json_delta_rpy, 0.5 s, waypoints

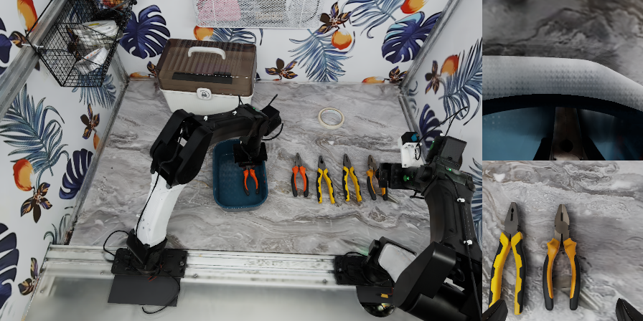R 246 -373 120, 58 1 -82, 1 -100 -1, 84. L 322 44 17, 4 6 -100, 15 -99 -5, 19. Camera -183 35 834, 54 3 -84, 4 -100 -1

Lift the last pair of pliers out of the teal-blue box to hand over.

{"right": {"position": {"x": 0.6, "y": 9.5, "z": 3.6}, "rotation": {"roll": 2.8, "pitch": 0.3, "yaw": 0.4}, "grip": 0.90}, "left": {"position": {"x": 0.4, "y": 5.0, "z": 72.2}, "rotation": {"roll": -6.4, "pitch": -7.8, "yaw": 0.9}, "grip": 0.00}}
